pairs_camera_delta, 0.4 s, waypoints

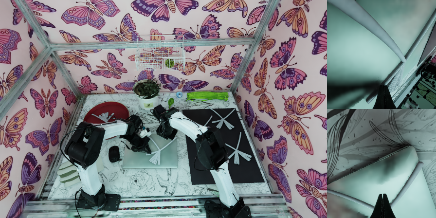R 13 168 932, -7 56 82, 88 42 -21, 0. L -79 242 897, 62 67 40, 74 -34 -57, 0. Camera 881, -2 -62 -78

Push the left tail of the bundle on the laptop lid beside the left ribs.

R: position x=+12 y=+27 z=+7 rotation rx=-2.5 ry=+0.2 rz=-1.9 | L: position x=-7 y=+10 z=+7 rotation rx=-0.4 ry=-2.4 rz=+2.0
